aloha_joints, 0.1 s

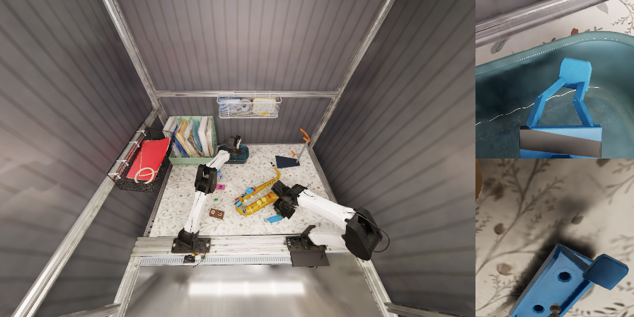R joints 35 72 43 -60 -6 84, 138 -180 70, -6 10 -99, -73 -68 -2, 12. L joints -22 147 129 -26 0 1, 615 52 80, 66 -26 -70, -38 -93 -1, 31. Camera -125 54 897, 63 0 -77, -1 -100 -1
[-0.383, 2.559, 2.244, -0.459, -0.006, 0.022, 0.35, 0.615, 1.260, 0.753, -1.047, -0.111, 1.459, 0.14]

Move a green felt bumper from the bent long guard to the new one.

[-0.383, 2.559, 2.244, -0.460, -0.006, 0.022, 0.00, 0.621, 1.281, 0.711, -0.999, -0.105, 1.474, 0.00]
